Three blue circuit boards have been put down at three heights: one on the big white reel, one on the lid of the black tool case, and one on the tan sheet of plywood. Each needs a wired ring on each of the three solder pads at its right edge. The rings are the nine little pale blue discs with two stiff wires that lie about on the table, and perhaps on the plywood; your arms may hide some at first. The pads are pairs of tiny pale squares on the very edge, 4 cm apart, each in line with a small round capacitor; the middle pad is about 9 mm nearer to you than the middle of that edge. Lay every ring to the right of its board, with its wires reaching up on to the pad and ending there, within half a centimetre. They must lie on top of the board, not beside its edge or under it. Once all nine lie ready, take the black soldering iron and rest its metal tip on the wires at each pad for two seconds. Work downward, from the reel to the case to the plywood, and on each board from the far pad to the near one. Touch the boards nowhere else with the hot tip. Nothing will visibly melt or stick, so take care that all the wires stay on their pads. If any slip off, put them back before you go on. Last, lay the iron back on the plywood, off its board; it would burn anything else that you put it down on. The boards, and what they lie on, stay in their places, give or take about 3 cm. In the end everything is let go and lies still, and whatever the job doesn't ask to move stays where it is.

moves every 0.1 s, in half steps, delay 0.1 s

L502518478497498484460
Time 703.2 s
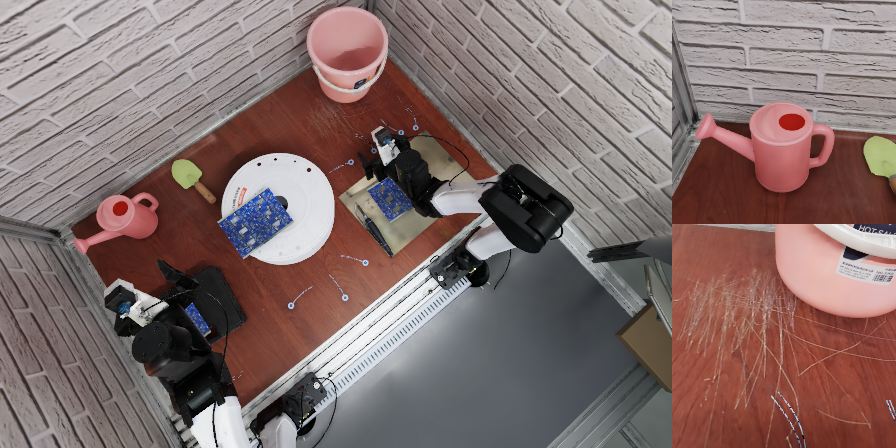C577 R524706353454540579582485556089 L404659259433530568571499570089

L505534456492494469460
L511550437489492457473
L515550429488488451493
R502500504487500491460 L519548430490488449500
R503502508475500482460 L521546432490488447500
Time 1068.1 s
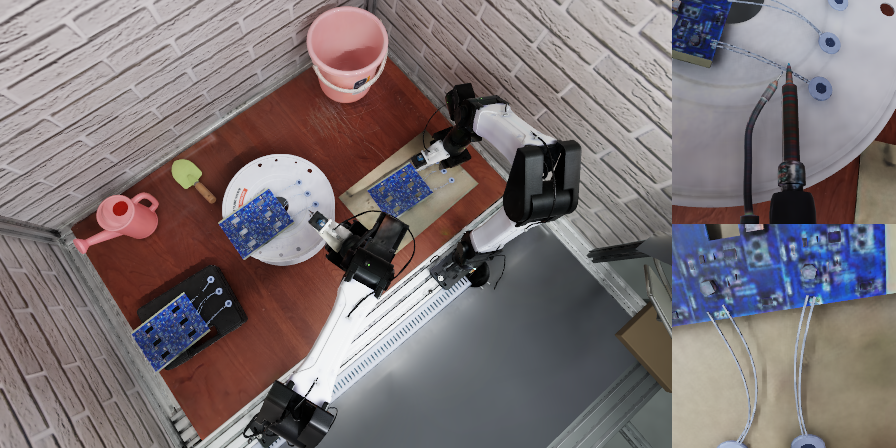C577 R573717345495600498456499590035 L496689288463578550562481576028

L432494421481478481490
L432496419481478483490
L434500417481478483490
L434506415481478483490
L434510415481478483490
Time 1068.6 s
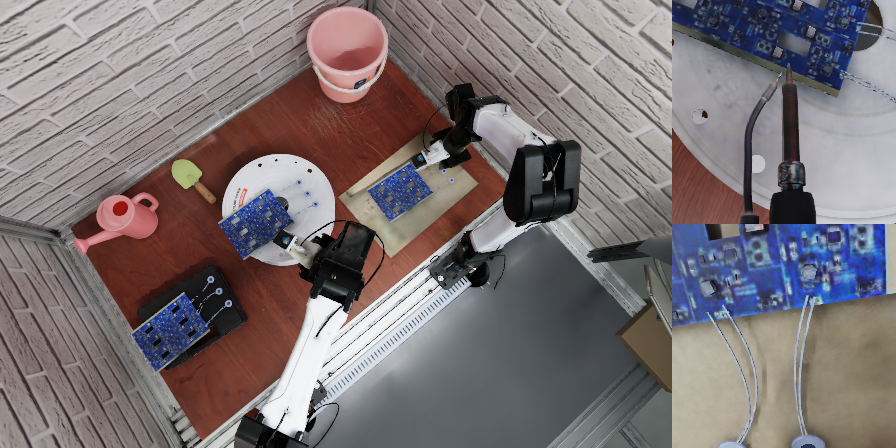C577 R573717345495600498456499590035 L481687277462584539550483585028

L436516414479478485490
L438518416479480485490
L440520416479480485490
L440522416481480485490
L440520416481480487490
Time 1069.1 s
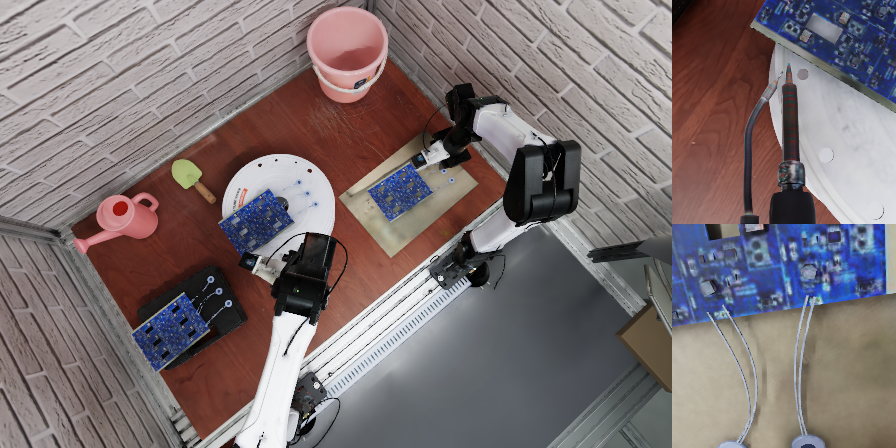C577 R573717345495600498456499590035 L466688265462589526536489593028

L442520416479480487490
L444520418479482487490
L444520416479482487490
L446520416479484489490
L448520416479484489490
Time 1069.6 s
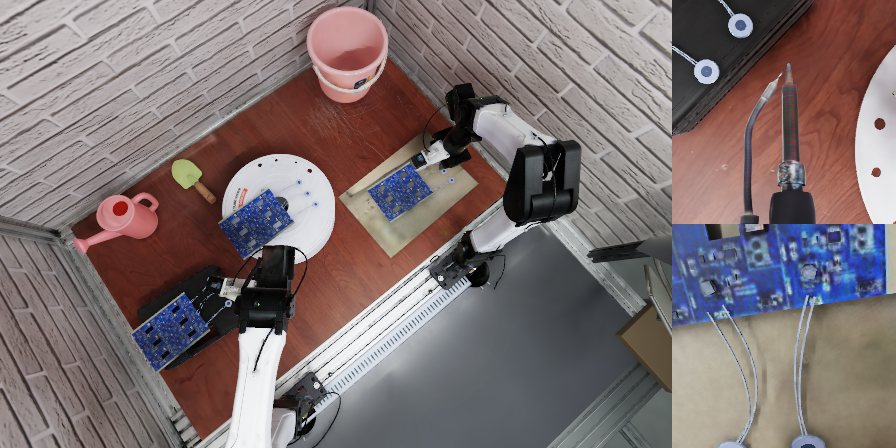C577 R573717345495600498456499590035 L452690253462592513521495598028

L450520417479484489490
L454520423479484489490
L471516436483490489490
L480516443485492491490
L486514449487494491490
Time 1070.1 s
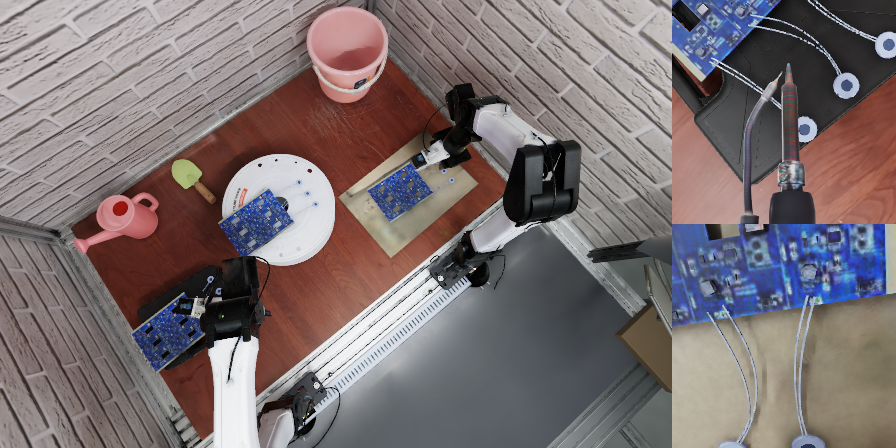C577 R573717345495600498456499590035 L439692243462593500509503600028

L488514451487494491490
L491512455489494491490
L495512458489494491490
L499510460491496491490
L506516468489498491490
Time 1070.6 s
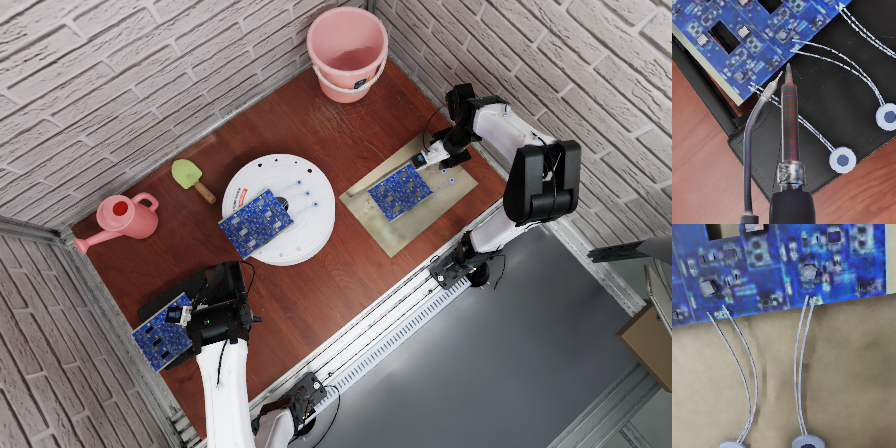C577 R573717345495600498456499590035 L434693238463593495505507600028

L512520471487498491490
L514522475487498491490
L514524475485498489490
L514528475485498489490
L514524475485498489490
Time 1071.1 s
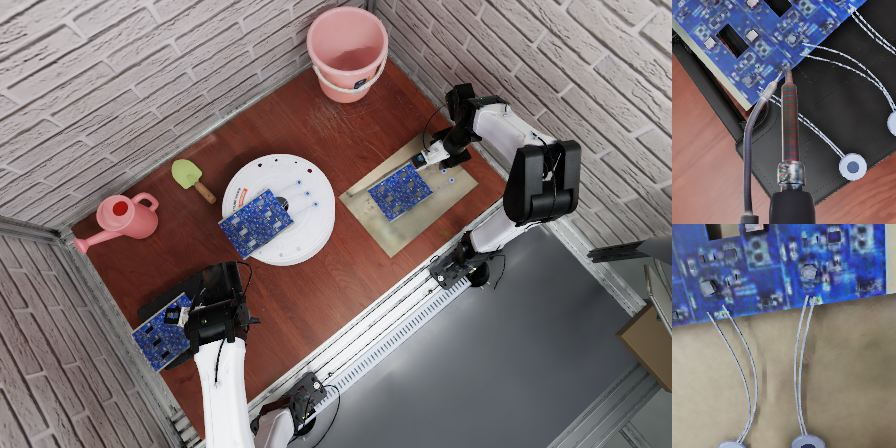C577 R573717345495600498456499590035 L433694237463593493504509599028

L514520475487498491490
L514518475489498491490
L514516475489498491490
L514516475489498491490
L514516477489498491490
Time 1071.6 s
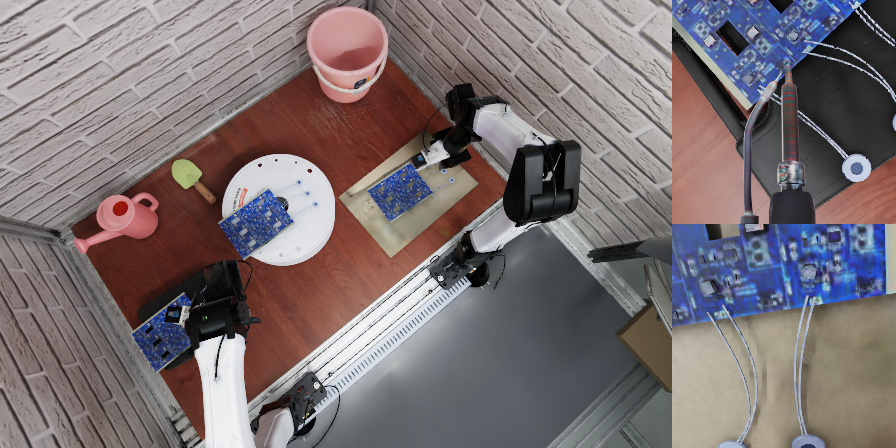C577 R573717345495600498456499590035 L433695237464593492505511599028

L513514479491498493490
L509510485496498494490
L505504492
L502500498
hold
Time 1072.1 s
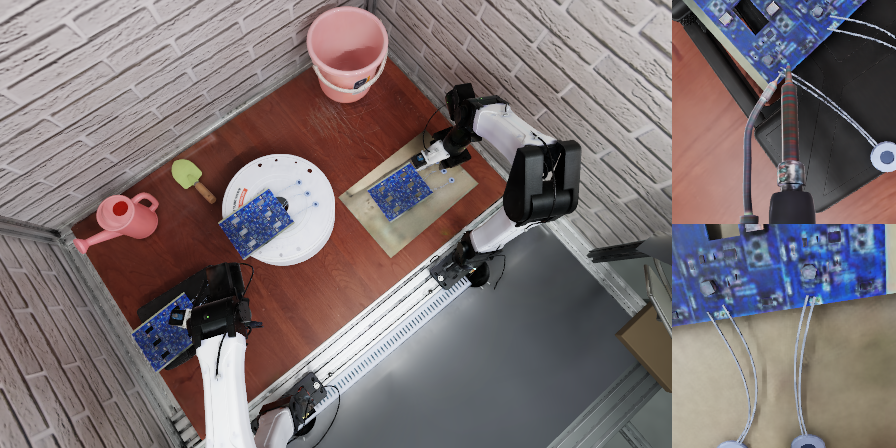C577 R573717345495600498456499590035 L435697234467594487505515599028

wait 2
L500504500498500500490
L500510500496500498490
L500512500494500498490
L500516500492500497490
L500516500492500499490
L500514500494500498490
